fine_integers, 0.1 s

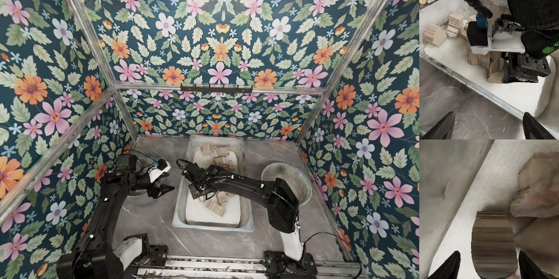R 256 82 116, 30 16 -94, 46 -89 0, 62. L 237 217 219, 38 -73 -57, -87 -48 4, 72. Camera -118 34 865, 69 2 -72, 4 -100 1
25637,8197,11557,-29264,-7110,-5177,6161,23677,21711,21932,20938,-12002,10556,7192

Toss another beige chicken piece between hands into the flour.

26151,8292,9795,-29266,-7014,-5110,6262,23680,21718,21923,20951,-11991,10555,7300
